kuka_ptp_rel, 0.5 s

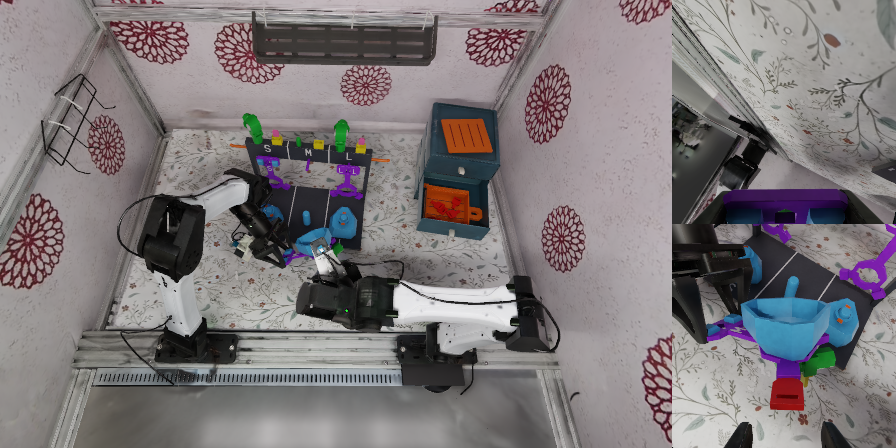R joints 83 75 63 -53 41 44, 141 -30 217, 71 25 -66, 44 -89 14, 41. L joints -21 114 77 -76 47 -100, 224 89 102, -50 -58 -64, 86 -21 -47, 64. Camera -150 -33 972, 48 -1 -88, 0 -100 2

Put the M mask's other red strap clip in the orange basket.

R: PTP_REL {A1 -0.13, A2 -0.30, A3 -0.17, A4 0.22, A5 -0.12, A6 0.01}
R: GRIP(40.7)
L: PTP_REL {A1 -0.02, A2 -0.04, A3 -0.04, A4 -0.14, A5 0.26, A6 -0.20}
L: GRIP(22.5)
